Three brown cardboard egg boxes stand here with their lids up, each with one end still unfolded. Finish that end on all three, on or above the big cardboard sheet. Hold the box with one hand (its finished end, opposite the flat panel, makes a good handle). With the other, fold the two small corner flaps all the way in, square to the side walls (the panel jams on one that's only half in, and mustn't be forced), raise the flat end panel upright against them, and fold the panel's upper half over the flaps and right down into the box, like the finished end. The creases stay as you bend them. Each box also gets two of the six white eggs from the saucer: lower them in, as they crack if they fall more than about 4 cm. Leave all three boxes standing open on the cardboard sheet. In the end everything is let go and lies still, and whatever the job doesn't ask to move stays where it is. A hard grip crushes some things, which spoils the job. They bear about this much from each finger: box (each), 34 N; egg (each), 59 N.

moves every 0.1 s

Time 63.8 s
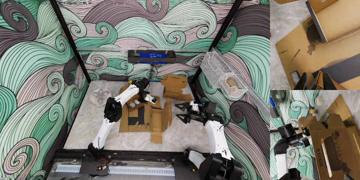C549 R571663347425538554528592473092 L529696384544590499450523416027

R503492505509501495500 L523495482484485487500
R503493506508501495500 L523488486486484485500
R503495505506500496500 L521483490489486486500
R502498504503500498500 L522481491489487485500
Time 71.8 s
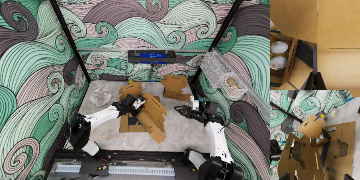C549 R572660348428537559560575527092 L508686360553574541561501420006

R496509494512493490500 L464487497501480499500
R490511493513491490500 L460486495501478499500
R485511493515489489500 L456487494500476499500
R486511494513490491500 L461492493499480499500
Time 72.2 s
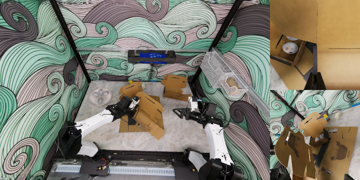C549 R569662346426536557564565542092 L498682358545573551575501433006

R479512494514488491500 L458490492500478499500
R473513494516487490500 L454490493500476500500
R476513495512489492500 L460494493499480500500
R475513496514489491500 L460493493499480500500
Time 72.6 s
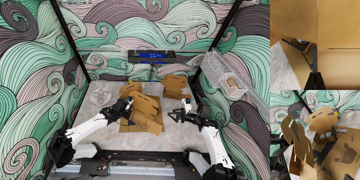C549 R561664344421534551561554558092 L489679356536573559585500448006

R473514498516488490500 L460494493499479500500
R465518496518485489500 L459496491499479501500
R463518496520485488500 L461495492500480501500
R464516498522486488500 L468497494500484501500
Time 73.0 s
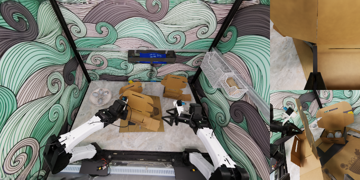C549 R549667341415534540551539576092 L481677354526573563593500462006

R465516499522487488500 L474499495499488501500
R478513503517492491500 L480500496499492501500
R481514504515494492500 L484500497500494501500
R482514503514494493500 L487499498500495501500
